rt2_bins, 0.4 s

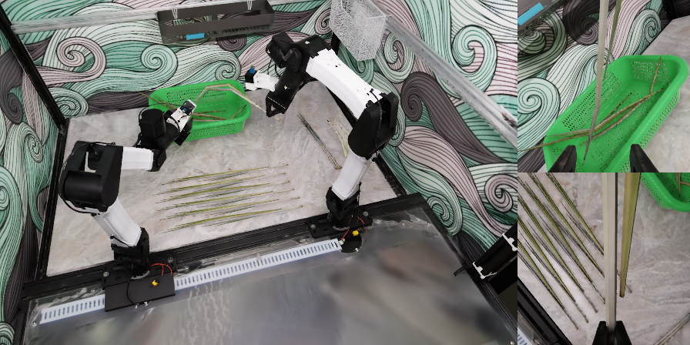R 260 -148 273, 24 32 -92, 79 -61 -1, 6. L 392 99 206, 83 -53 -17, -52 -65 -55, 42. Camera -509 94 929, 63 -17 -75, -26 -97 0

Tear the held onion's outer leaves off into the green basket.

0 128 128 127 127 129 128 247 160 108 130 128 128 128 138
